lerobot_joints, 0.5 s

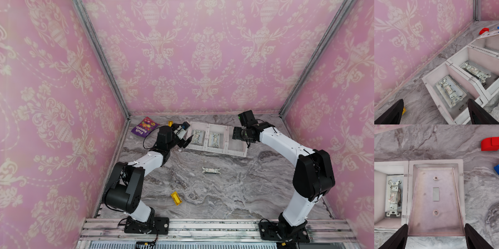R joints 22 103 83 -39 13 28, 433 -166 151, 53 -1 -85, -14 -99 -8, 70. L joints -14 88 45 25 18 26, 423 141 200, 80 -53 -29, -60 -72 -34, 80. Camera -134 88 897, 65 5 -76, 5 -100 -3
{"right_j1.pos": 22.4, "right_j2.pos": 103.5, "right_j3.pos": 83.2, "right_j4.pos": -38.9, "right_j5.pos": 12.6, "right_j6.pos": 28.3, "right_grip.pos": 75, "left_j1.pos": -14.3, "left_j2.pos": 87.7, "left_j3.pos": 45.2, "left_j4.pos": 25.2, "left_j5.pos": 18.2, "left_j6.pos": 26.1, "left_grip.pos": 86}

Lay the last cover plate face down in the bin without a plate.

{"right_j1.pos": 22.4, "right_j2.pos": 103.7, "right_j3.pos": 83.2, "right_j4.pos": -38.9, "right_j5.pos": 12.6, "right_j6.pos": 28.3, "right_grip.pos": 52, "left_j1.pos": -11.7, "left_j2.pos": 86.6, "left_j3.pos": 46.1, "left_j4.pos": 12.3, "left_j5.pos": 7.8, "left_j6.pos": 9.9, "left_grip.pos": 86}
